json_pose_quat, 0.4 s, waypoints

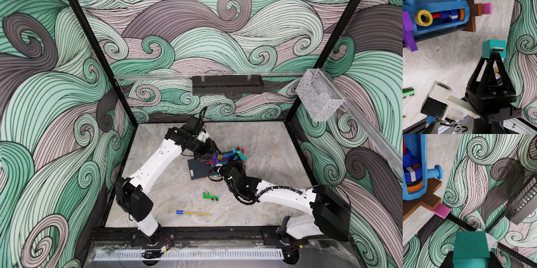R 315 -105 200, 94 -21 -26, 32 38 87, 30. L 287 11 264, 6 -68 -73, 6 -73 68, 51. Camera -114 61 905, 64 1 -77, -1 -100 -2
{"right": {"position": [0.315, -0.105, 0.200], "rotation": [0.550, 0.492, 0.621, 0.263], "gripper": 0.030}, "left": {"position": [0.287, 0.011, 0.264], "rotation": [0.365, 0.930, 0.037, 0.016], "gripper": 0.051}}

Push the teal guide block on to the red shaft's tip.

{"right": {"position": [0.290, -0.065, 0.223], "rotation": [0.593, 0.409, 0.651, 0.242], "gripper": 0.000}}
